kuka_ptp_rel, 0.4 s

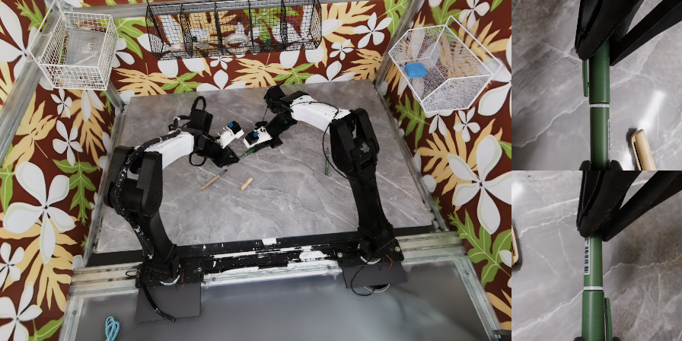R joints 26 130 106 -53 -40 -95, 385 12 76, -13 65 -75, 83 48 28, 17. L joints -19 105 67 -28 34 25, 345 84 77, 11 -63 -77, -82 -49 29, 10. Camera -169 43 857, 51 -3 -86, -9 -100 -2

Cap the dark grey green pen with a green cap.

R: PTP_REL {A1 -0.08, A2 0.09, A3 0.04, A4 0.10, A5 -0.20, A6 -0.33}
R: GRIP(0.0)
L: PTP_REL {A1 0.16, A2 0.21, A3 0.37, A4 -0.29, A5 0.29, A6 0.25}
L: GRIP(0.0)
